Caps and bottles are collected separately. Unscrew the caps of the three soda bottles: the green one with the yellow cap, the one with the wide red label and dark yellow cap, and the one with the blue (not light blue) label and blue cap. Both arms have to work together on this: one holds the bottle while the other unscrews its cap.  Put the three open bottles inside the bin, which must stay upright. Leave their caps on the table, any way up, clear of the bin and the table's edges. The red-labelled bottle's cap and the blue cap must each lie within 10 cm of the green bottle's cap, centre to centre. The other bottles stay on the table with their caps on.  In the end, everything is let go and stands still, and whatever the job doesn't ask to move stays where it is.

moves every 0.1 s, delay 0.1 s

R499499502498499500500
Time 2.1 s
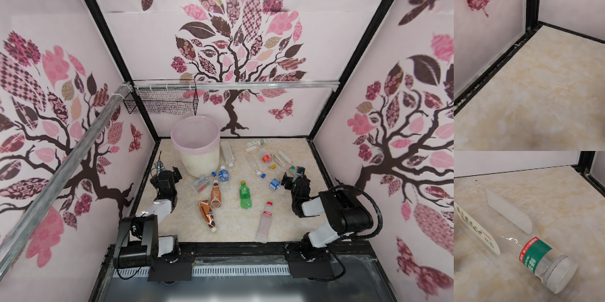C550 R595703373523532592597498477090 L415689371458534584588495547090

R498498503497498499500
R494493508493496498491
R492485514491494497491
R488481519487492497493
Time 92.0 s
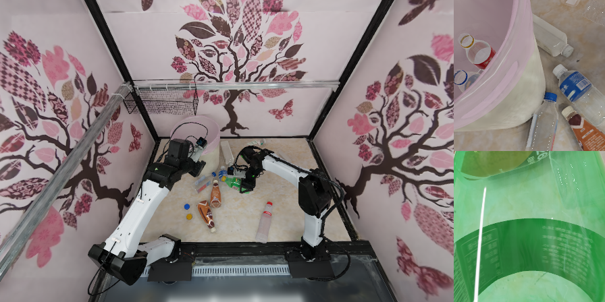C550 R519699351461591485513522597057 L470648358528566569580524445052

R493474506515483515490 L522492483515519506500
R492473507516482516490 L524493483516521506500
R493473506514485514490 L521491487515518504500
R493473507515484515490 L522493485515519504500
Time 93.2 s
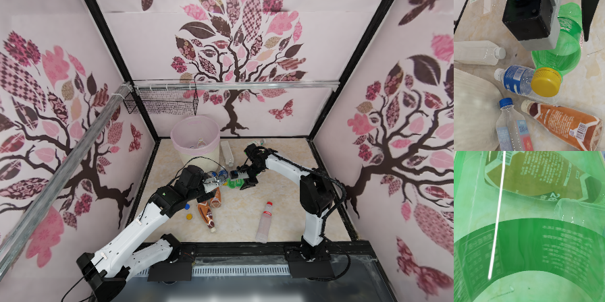C550 R516697355446583486467495594057 L485664337546568557534546418052

R494472504512490511490 L515484497513510497500
R494473504511492511490 L514483498512509496500
R493472505512492511490 L513483499511508496500
R492470505513491512490 L512483499511507496500
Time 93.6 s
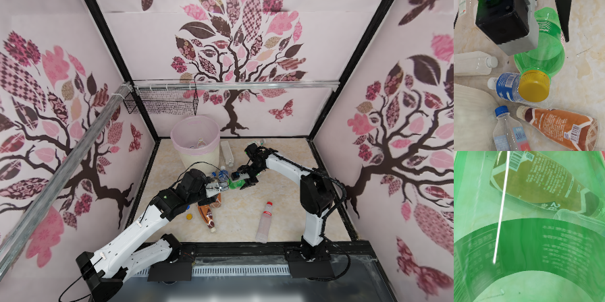C550 R515696355443581485459487590057 L487666334549568555525549417052

R492470505513490512490 L512483500511507495500
R492470505512491511490 L510483501522520508500
R492470505511493511490 L508480504534533521500
R493471505510495510490 L509479504544544532500
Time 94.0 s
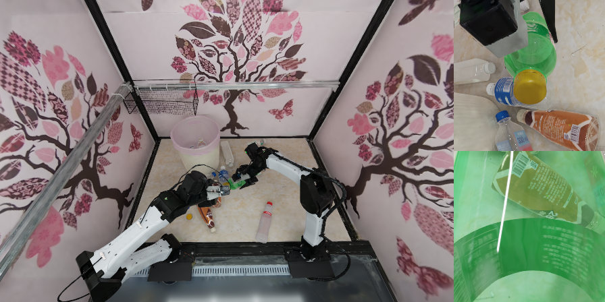C550 R514695355441579485451480585057 L488667333550568554513556418052

R494472506508498509490 L509479504549550537500
R495472506507499508490 L508479505539539526500
R495473505506500507490 L507479505528525514500
R495473505506500507490 L507479505519514504500
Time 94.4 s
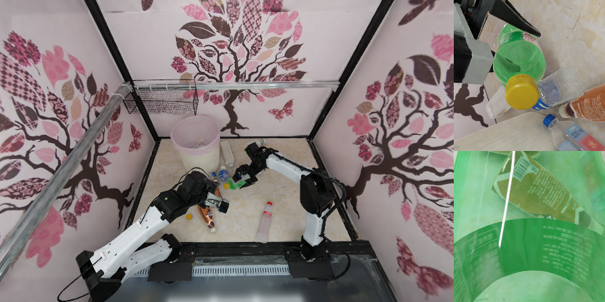C550 R513694355439578485449477583057 L489667332551568553461573444052

R496474505506500506490 L508479504513508499500
R496478504505500505490 L507480505511505496500
R498486503503500503490 L507480505509503495500
R499497501 L506481505508502494500
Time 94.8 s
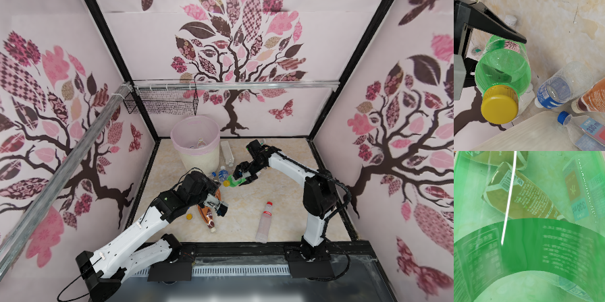C550 R512687356435575489451470581057 L489665333552566554453575454052

R500504500 L505486504505501495500
R501505500 L504491502503500496500
R501505500 L503496501
R501505500 L502499500
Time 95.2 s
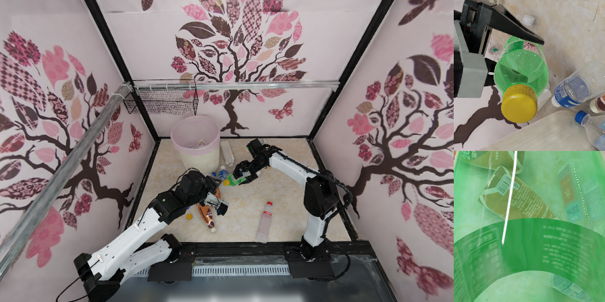C550 R512686357434574489451468581057 L490662334555561558455580459052

R501505499
R501505499 L500502499
R501505499 L500502498
R501504500 L500502498
R501504500 L500502499
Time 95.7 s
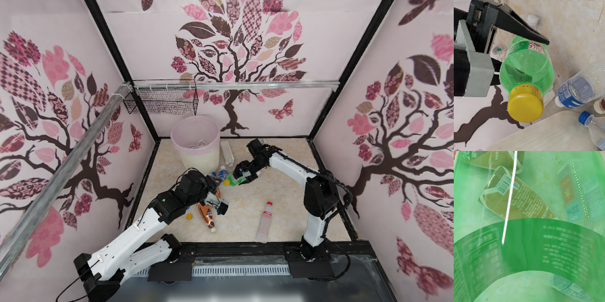C550 R512686357434574489451468581057 L491661334556560558456580460052

R501504500 L499502499
R500504499 L499502499
R500504499 L499502499
R500504499
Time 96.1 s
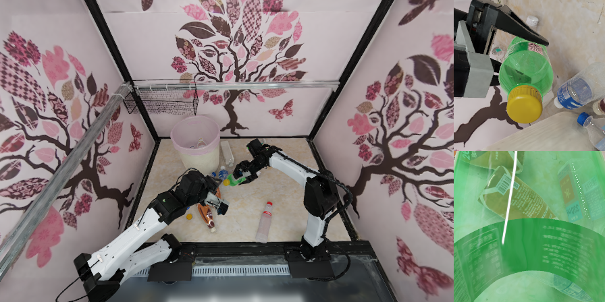C550 R512686357434575489451468581057 L491661334556560558457580459052

R500504500
R501503499
hold
hold
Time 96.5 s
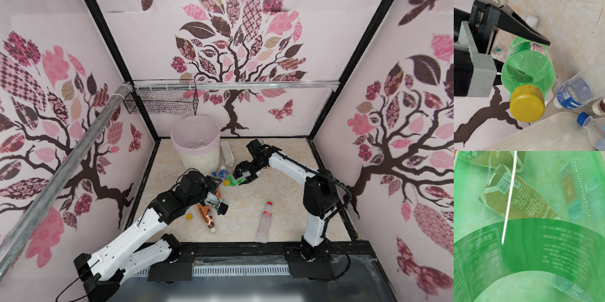C550 R512687357435575489451469581057 L491661334556560558457580459052

hold
L505500505501500500500
L510499510502500499500
L518503516
L524504521503499498500
L520502518503499497500
L516503518503498498500
